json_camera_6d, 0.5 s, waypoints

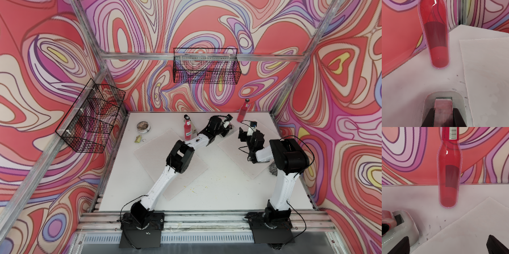R 361 12 1018, 3 -63 78, 100 2 -1, 78. L 256 -12 1061, 73 -27 62, 60 68 -41, 16. Camera 883, 1 -64 -77
{"right": {"position": [0.361, 0.012, 1.018], "rotation": [0.010, -0.777, -0.630, 1.000, 0.025, -0.014], "gripper": 0.078}, "left": {"position": [0.256, -0.012, 1.061], "rotation": [0.314, -0.679, -0.663, 0.602, 0.683, -0.414], "gripper": 0.016}}

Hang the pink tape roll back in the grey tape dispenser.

{"right": {"position": [0.361, 0.012, 1.018], "rotation": [0.010, -0.776, -0.631, 1.000, 0.024, -0.014], "gripper": 0.079}, "left": {"position": [0.255, -0.002, 1.075], "rotation": [0.335, -0.689, -0.643, 0.606, 0.680, -0.413], "gripper": 0.001}}
